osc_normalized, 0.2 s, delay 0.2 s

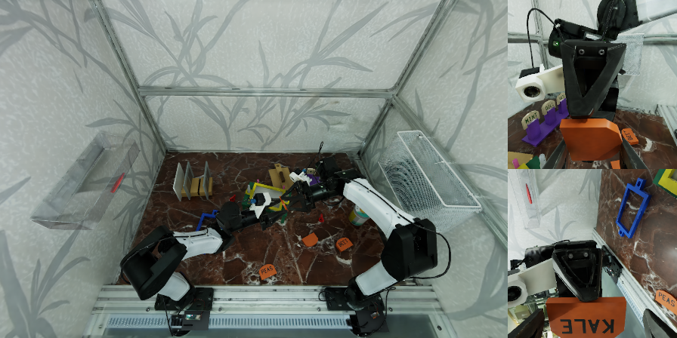R 259 -60 250, -17 93 -34, 8 -33 -94, 83. L 246 -37 247, 31 -95 10, -95 -31 -1, 43. Camera -115 62 886, 64 -1 -77, 0 -100 1

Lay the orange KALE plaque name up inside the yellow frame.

[0.000, -0.004, -0.003, -0.002, 0.010, -0.015, -0.78, 0.000, 0.000, 0.000, 0.000, 0.000, 0.000, 1.00]
